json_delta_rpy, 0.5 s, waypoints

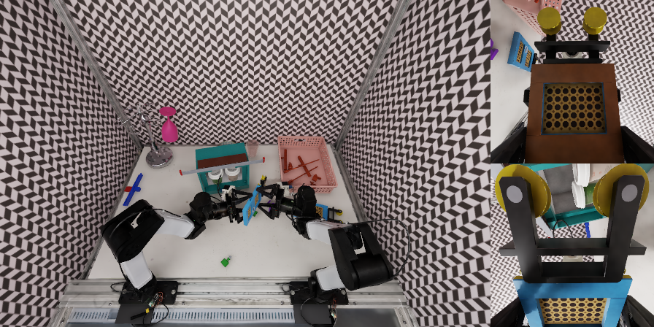R 297 -101 164, 38 92 -12, -21 -4 -98, 90. L 269 -63 167, 24 -97 -2, 21 3 98, 86. Camera -119 -55 878, 64 1 -77, 0 -100 -1

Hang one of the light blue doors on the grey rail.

{"right": {"position": {"x": 3.9, "y": 3.5, "z": 1.9}, "rotation": {"roll": 0.3, "pitch": 0.3, "yaw": -0.4}, "grip": 0.97}, "left": {"position": {"x": 0.4, "y": -1.3, "z": 1.8}, "rotation": {"roll": -0.1, "pitch": -0.1, "yaw": -0.4}, "grip": 0.48}}
